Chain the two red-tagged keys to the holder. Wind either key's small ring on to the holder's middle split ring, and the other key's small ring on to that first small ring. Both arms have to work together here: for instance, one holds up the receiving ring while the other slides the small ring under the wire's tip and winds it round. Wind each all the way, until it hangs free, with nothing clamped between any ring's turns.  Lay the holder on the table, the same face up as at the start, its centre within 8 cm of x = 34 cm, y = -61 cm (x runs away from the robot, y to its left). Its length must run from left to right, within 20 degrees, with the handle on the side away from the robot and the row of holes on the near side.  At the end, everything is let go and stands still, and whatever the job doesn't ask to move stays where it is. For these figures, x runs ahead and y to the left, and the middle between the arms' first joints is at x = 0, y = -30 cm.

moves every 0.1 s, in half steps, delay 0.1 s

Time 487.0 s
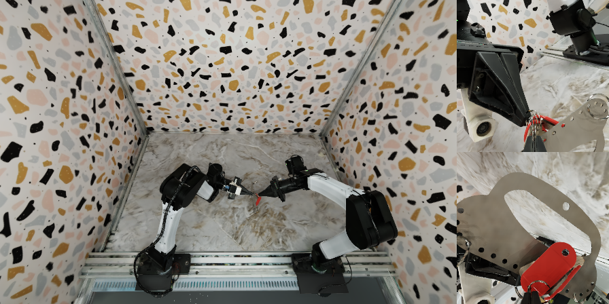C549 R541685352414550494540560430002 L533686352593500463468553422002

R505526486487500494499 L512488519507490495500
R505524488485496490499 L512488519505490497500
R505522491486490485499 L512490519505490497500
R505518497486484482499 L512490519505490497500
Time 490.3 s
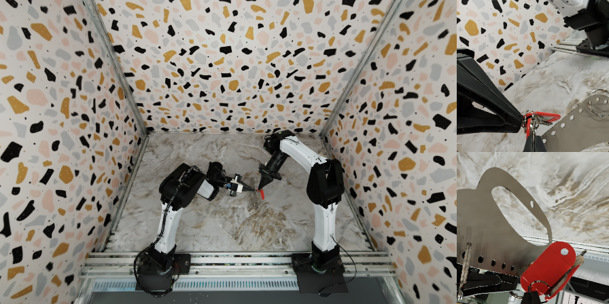C549 R541681358453573451587530462002 L535684356595500469474557422002

L498502496
L498502496
hold
hold
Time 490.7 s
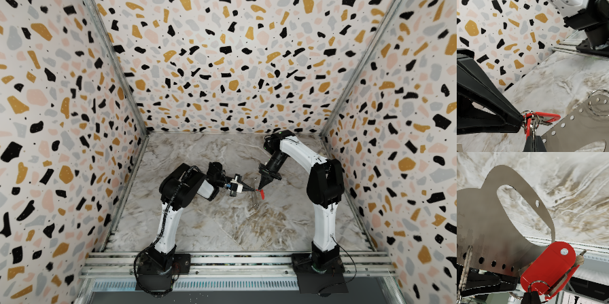C549 R541681358454574451588530462002 L535684356595500469474557422002

hold
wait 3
R501498501507502495499
R501498501512504492499
R503496503522508490499
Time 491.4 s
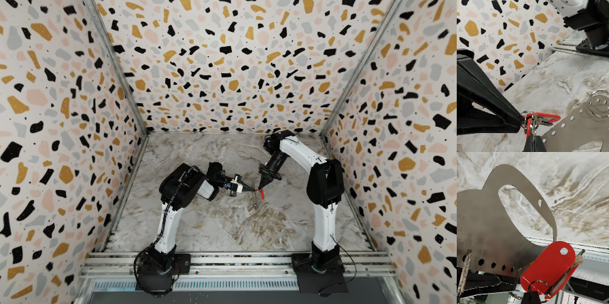C549 R541681357455574451588529462002 L535684355595500469474557422002

R503494505531510490499
R502492513542512489499 L499498507
R500490521545512489499 L497498513
R500492524545514489499 L497498513
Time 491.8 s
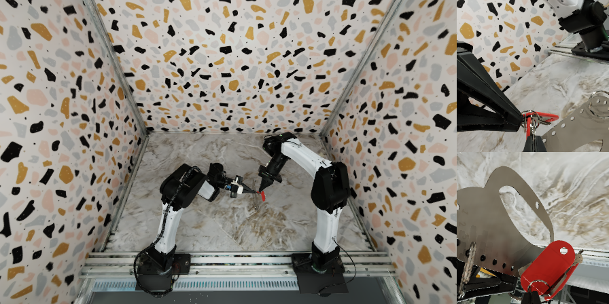C549 R541681355458581458589527463002 L535684354594500466472557423002

R502492525545514489499 L498500511
R500494527546516490499 L499500510
R502494528547516489499 L499500510
R502494528547516489499 L498500509
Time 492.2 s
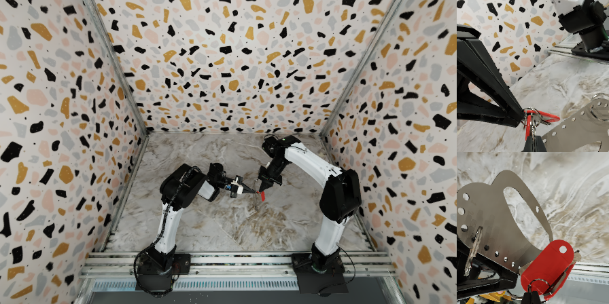C549 R541680354463589475589527463002 L535684353594500466472557423002

R502494528546516487499 L499500507
R503494530546516487499 L499500507
R503492530547518489499 L499498507
R503492530539516492499 L499498507
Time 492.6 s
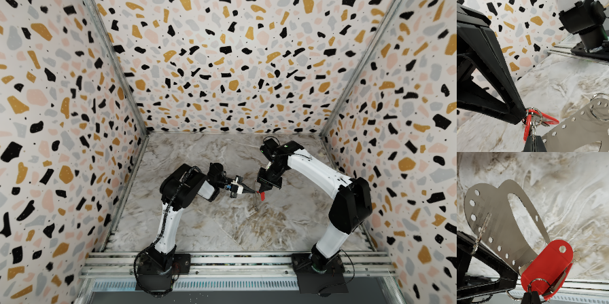C549 R541680354468594489590527464002 L535684354594500466472556422002

R503492530528512495499 L500498506
R502494528520510499499 L499498504
R503496524516508500499
R503496524516506500499
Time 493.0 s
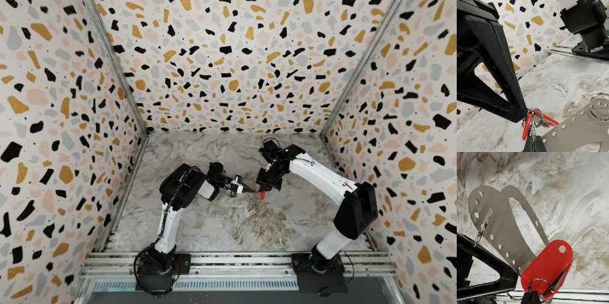C549 R541680354470595497589527463002 L535684354594500466472557422002

R504496522516506500499
R506496521514504499499
R505496518511504499499
R502496515508502499499 L500500494
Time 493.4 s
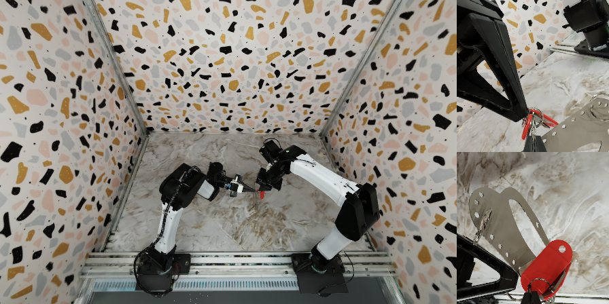C549 R541680355470595500588528463002 L535684355595500468474556422002

R501496511506502500499 L500500494
R499496510 L500500494
R499496507 L499500492
R499496507 L499500492
R499496507 L499500492
R499496507 L498500493
R499496507 L499500492
R499496507 L498500493
R499496507 L500500494
R499498507 L500500494
R499496507 L500500494
R498496506 L500500494
R498498506 L500500494
R498498506 L500500494
R499498504 L498500496
R499498504 L498500496
R499498504497498503499 L498502496504504498499
R500500503493496505499 L498502496508504497499
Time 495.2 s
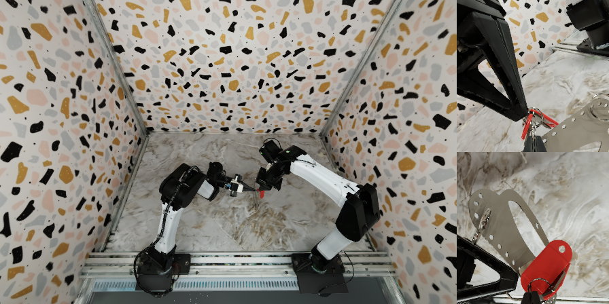C549 R541680356470595502588529463002 L535684356595500469475557422002

R499502501486494507499 L498502496512506495499
R500506497482492508499 L500506494515508495499
R498510496476492509499 L500510494514510496499
R498512493475492510499 L499512492514512496500
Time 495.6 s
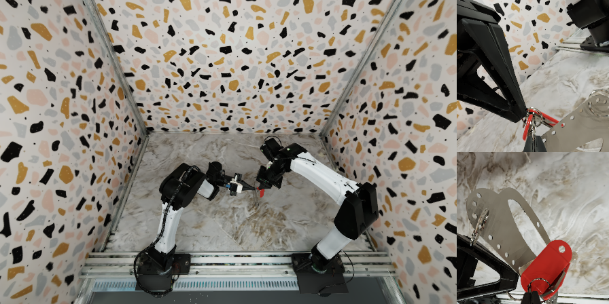C549 R541679357468595498588530463002 L535683357595499469477564427002

R498512493475490510499 L499510492514512496500
R498512490475490510499 L499510492515512495500
R496512489474490512499 L499510492515510495499
R496512489474490512499 L499510492515510495499
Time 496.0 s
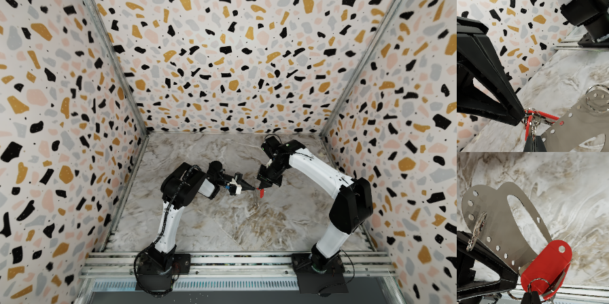C549 R541679357465593491588529463002 L535683357594499466476569432002

R495510488471490512499 L498508493515510495499
R496510486471490512499 L498508493515510495499
R496510486471490512499 L500508494515510495500
R496510483472492513499 L501508493515510495499
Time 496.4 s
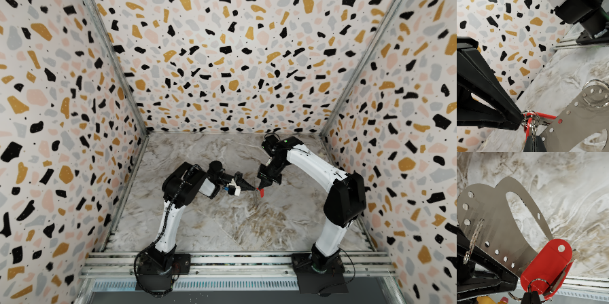C549 R541680358463591482588529463002 L535684357593499464477575438002

R496510483470492513499 L500508494515510495499
R495510482470492513499 L500506494515510495499
R495510482468490515499 L500506494517510493500
R495510482468490515499 L500506494517512493500
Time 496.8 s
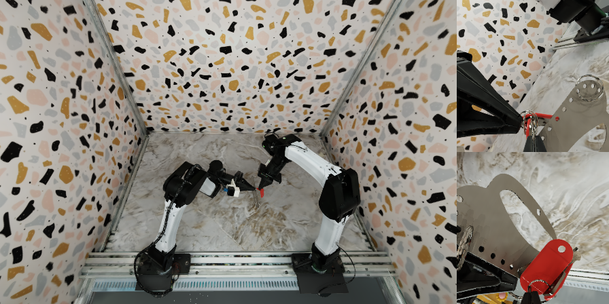C549 R541680358461588473589529464002 L535684357592499461478580445002

R496510480467492513499 L500504494519512493500
R494508479465494515499 L500502494521510492500
R496508478470496513499 L499500492517510493500
R496506478474498512499 L501498493512508495500
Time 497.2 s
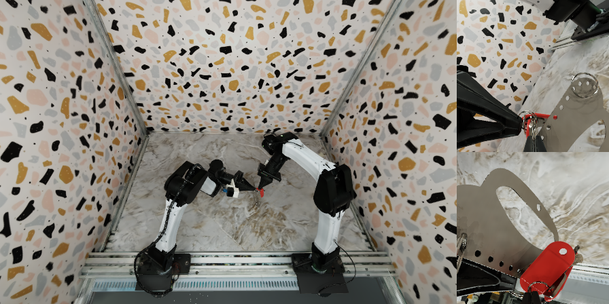C549 R541681358459585466589529466002 L535685357591499459478584450002

R497506479476500509499 L501498493511508496500
R496504480479502508499 L501498493508508497500
R496506480479502506499 L501498493507506498500
R496504480481502507499 L499496492504506498500
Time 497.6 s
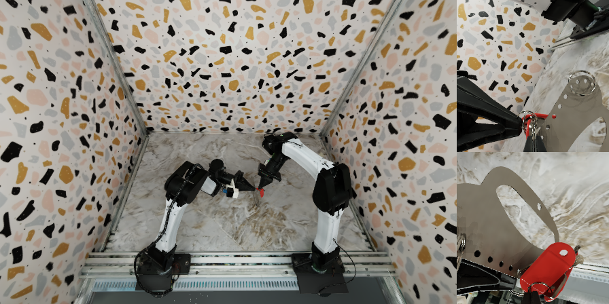C549 R541682358458583464589530467002 L535685357591499458479586453002

R495504482481502507499 L499498492503506500500
R496500483485502505499 L501494493
R498500485487502502499 L501494496
R498496487492502501499 L503492497
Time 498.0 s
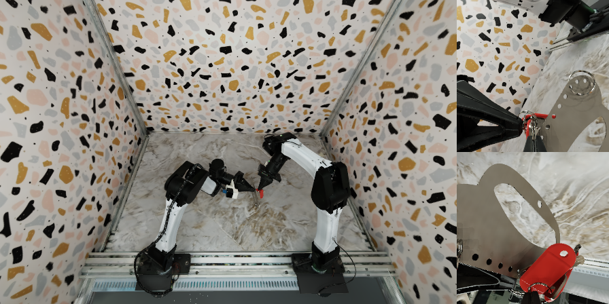C549 R540683358456580459588530464002 L535686357590500456477586454002

R498496487494500500499 L501490499
R498496490 L501492499
R497498492 L500492500
R497498495 L501492501
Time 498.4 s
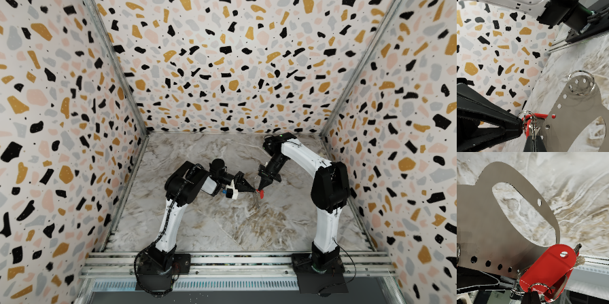C549 R541682357456580458588530464002 L535686356589500455477586455002

R497498495 L500494503
R498500496 L502494504
L502496504
L502496504
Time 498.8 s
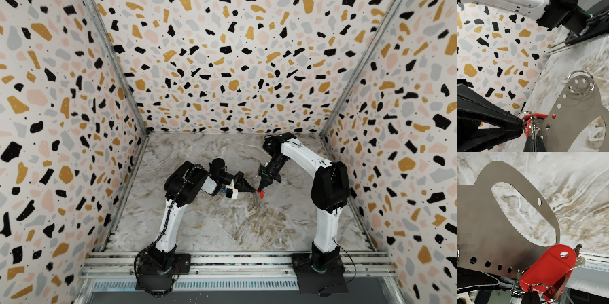C549 R540682356456579457588530463002 L535685356589500454476586455002

L502496507
L502498507
L502498507
L502498507
L502498507
L502498507
L502498507
L502496507
R501504499 L503496508
R501506499 L502496510
R501506499 L502494510
R503506497 L502492510
R503506497 L502490513
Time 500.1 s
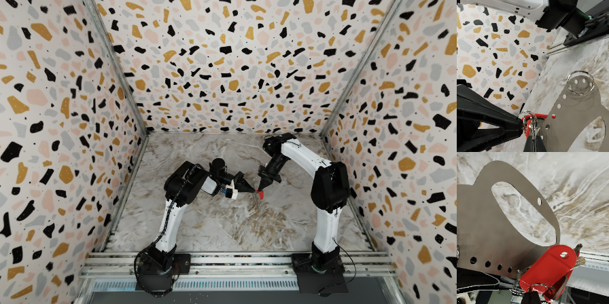C549 R540682356455578457588530463002 L534685355588500453476586454002

R503506497 L502490513503496497500
R504506496 L502488515504494498500
R504508496 L504486517505494497500
R504510496 L504486517505494497500
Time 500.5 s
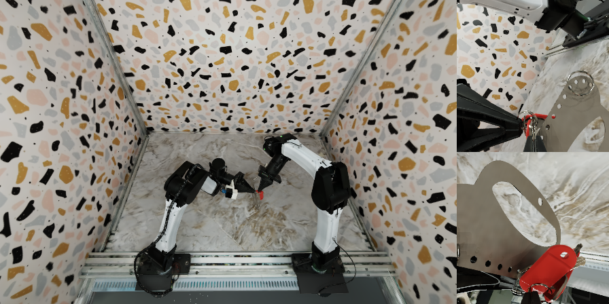C549 R540682356454578457587531462002 L534686355588500452475585454002

R504506496 L504484517505494497500
R504504496 L504482517505494497500
R504504496 L505482515505494497500
R504504496 L505480515505494497500
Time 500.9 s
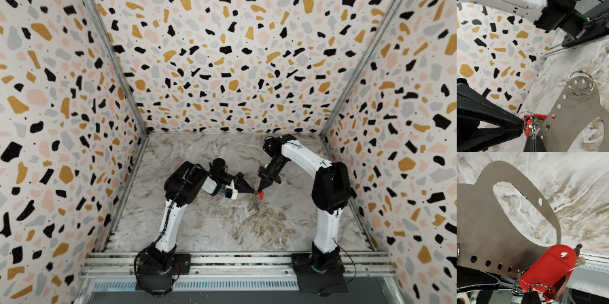C549 R540683356454578458587531462002 L534686355588500452474585453002

R504504496 L505480515507494495500
R504504496 L507482514507496495500
R504506496 L507484514507496495500
R504506496 L507486514505496497500
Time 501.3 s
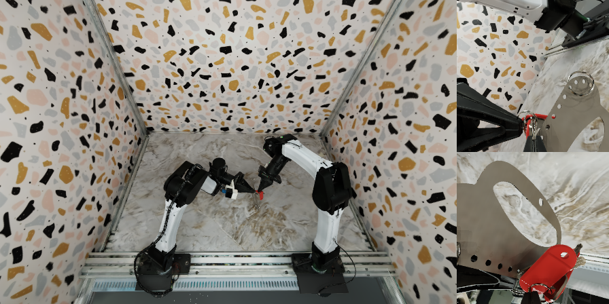C549 R540682356454578458587531462002 L534686355588500452475585453002

R504508496 L505486512505496497500
R502510494 L504490511505496497500
R501512493497498495499 L505492510503496497500
R501512493497498495499 L503492508503496497500
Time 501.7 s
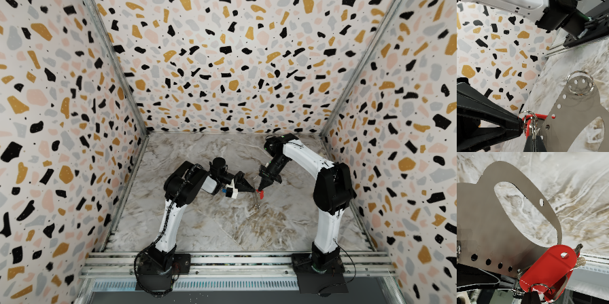C549 R540682356453579460587532462002 L535685356588500452475585454002

R501512493496498496499 L503492508503496497500
R501516493496498496499 L503496508504496498500
R501520493494498495499 L503500508
R499522492495496493499 L503502508
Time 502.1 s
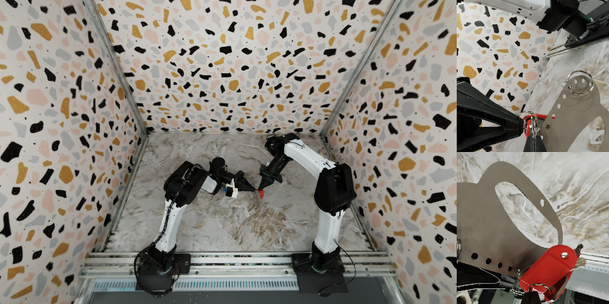C549 R541680356452578461586533462002 L535684356588500452475586454002

R499522492495496493499 L502502507
R499520489494496495499 L502502504
R499520489493496493499
R499520489493496493499
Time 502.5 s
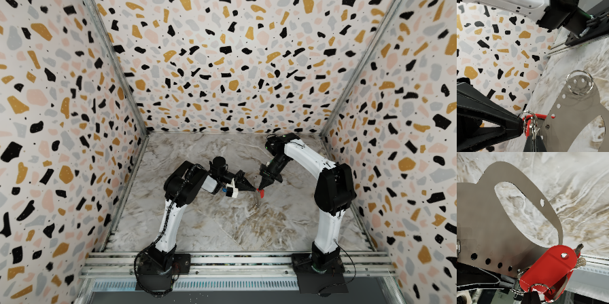C549 R541681357453579461586533462002 L535684356588500452476587456002

R498520487493496493499
R499518486491496495499
R499518486491496495499
R498518485491496495499
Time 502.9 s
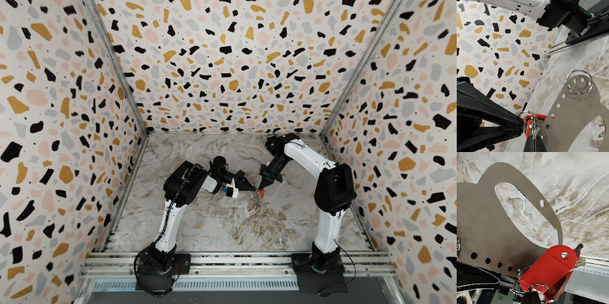C549 R541681357453579462586533462002 L535684357588500453476586456002

R498518485491496495499
R498518485491496495499
R498516487491496495499
R498514487491496495499 L500500497
R496514489491496495499 L500502494
R495512490491496495499 L500504494
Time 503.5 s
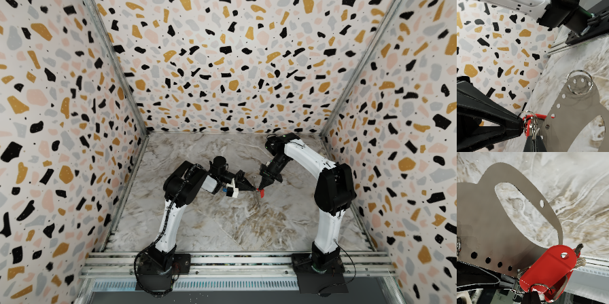C549 R541681357453580462587533462002 L535684357588500453476586455002

R495510490491498495499 L499506492
R495510490488498495499 L499508489
R494510492488498495499 L499510486
R492510491487498497499 L499512486
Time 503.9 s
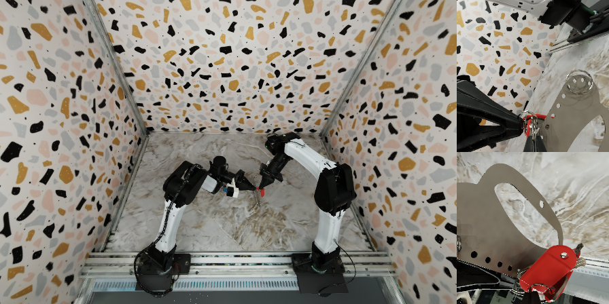C549 R541680358454581463587533463002 L535684357589500455477587456002

R492510491489498498499 L499516483
R491510492489498498499 L499518480
R491510492489498498499 L499518480
R491510489487498499499 L496518480
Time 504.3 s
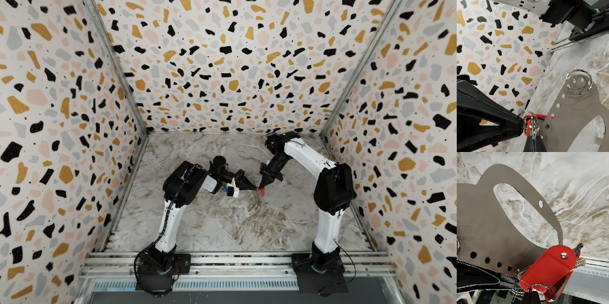C549 R541680358455581463587532463002 L536684358590500456478587456002

R491510489487498499499 L496520480496504502499
R489510488489498501499 L496520480496504502499
R489510488489498501499 L496518480496506502500
R489510488489498501499 L495518482495506503499
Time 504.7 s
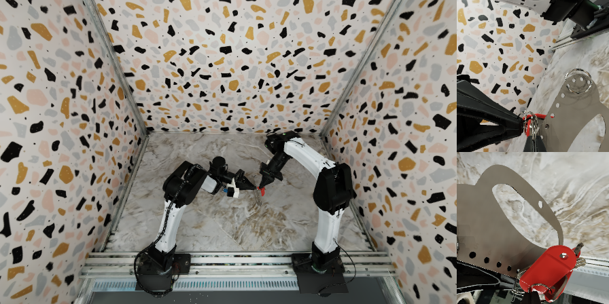C549 R541680358455581462587532463002 L536683358590500457480588457002

R491512489490498499499 L496518483495508503499
R491512489490498499499 L495518485495508503499
R494510492490498499499 L496516486495508503499
R493508493493498499499 L498514490496508502499
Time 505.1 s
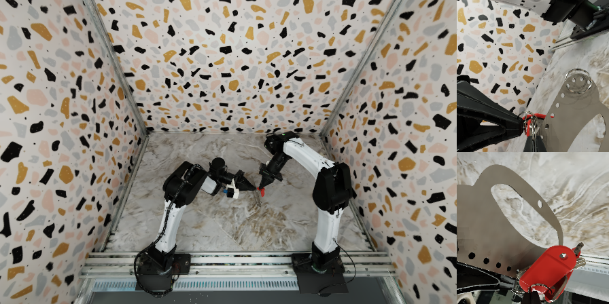C549 R541680357455580460588531463002 L535684357590500457479587456002

R493508496494498500499 L498516490496506502499
R493506496 L498512493
R493504499 L497510495
R494502500 L498508496
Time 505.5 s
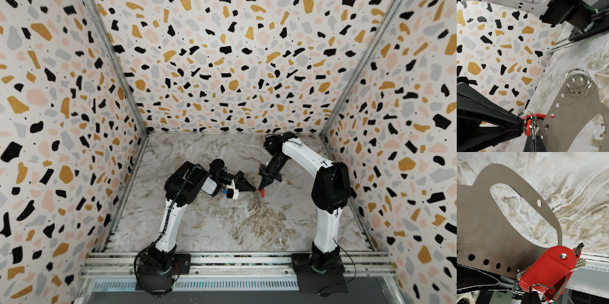C549 R541681357456580459588529462002 L535685356590499456479587456002

R494500500 L500506497
R496498502 L500504497
R497496503
R496496504
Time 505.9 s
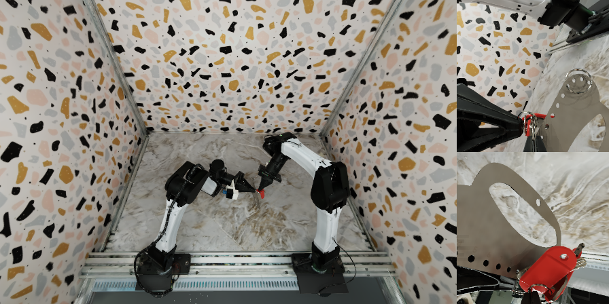C549 R541682356456579457588528462002 L535685356589499455478587456002

R497496503 L500502500
R499494504 L499504501
R500494503 L497504500
R500494503 L497506500
R500494503 L497506500
R500494503 L497506500
R500494503 L497506500
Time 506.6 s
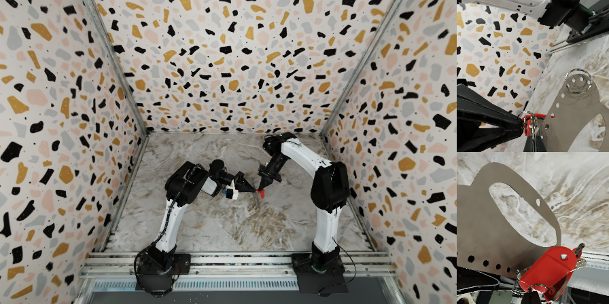C549 R541682356456579457588528462002 L535685356589499455478587456002

R500494503 L497506500
R500496503 L497506500
R500496503 L497506500
R500496503 L497506500
R500496503 L497506500
R500496503 L497506500
R499496501 L497506500
R499496501 L499506499
R499496501 L499506499
R499496501 L499506499
R499496501 L499506499
R499496501 L499506499
R499496501 L500506500
L500506500
L500504500
L500504500
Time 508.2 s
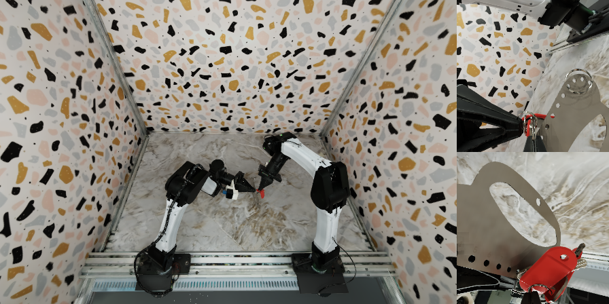C549 R541682357456579457588529463002 L535685356589499455479587456002

L500504500
L500504500
L500504500
L500504500
L500504500
L500504500
L500504500
L500504500
R500500497 L500502500
R501504499 L499498499
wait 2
R500504497
R500502497
R500502497
R501502496
R501502496
R501502496
R501502496 L500496497
L500496497
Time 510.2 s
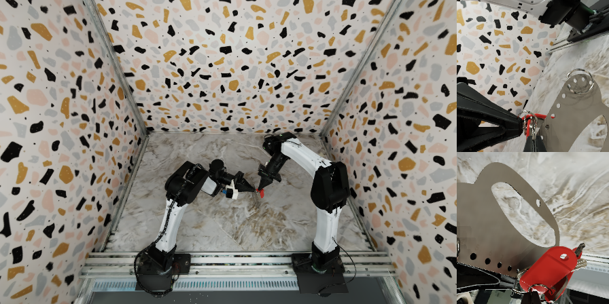C549 R540682357456579458588530463002 L535685356590499456478586454002

L500496497
L500494497
L500494497
L501494499
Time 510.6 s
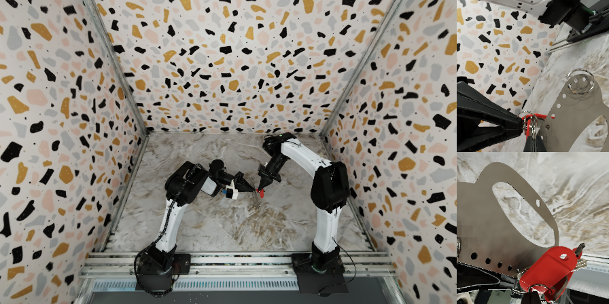C549 R540682357456579458588530463002 L535686356590500456478586454002

L501494499
L501494499
L501494499
L501494499
L501494499
L501494499
L500494500
L500494500
L500494500
L500496500
hold
hold
hold
hold
R501500501
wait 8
R499500501 L500500500
L503500500
R497500503
R497500503
R495500503 L504502498
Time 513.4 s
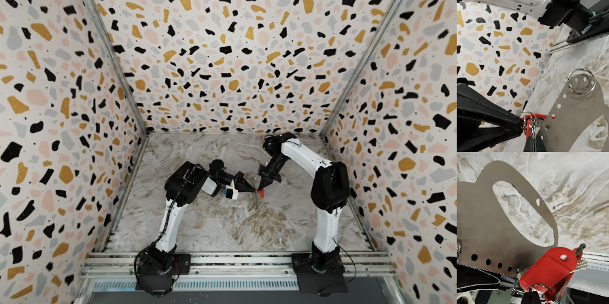C549 R540681356456579457588530463002 L535685356589499455478587455002

R495502503 L504504498
R495504503 L504504498
R496504504 L504504498
R495504506 L504504498
R495504506 L504504498
R495504506 L503504500
